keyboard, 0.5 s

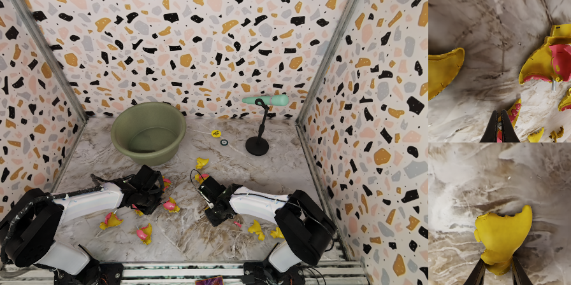R 38 856 354, -12 98 17, 81 0 59, 30. L -190 843 407, 27 91 31, 56 -41 72, 4. Camera 876, 2 76 65, 100 -3 0

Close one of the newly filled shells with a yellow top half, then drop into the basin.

R> a79 r49 s3 k4 e16 j15 x30 L> d39 r10 w9 i2 e24 l1 x4
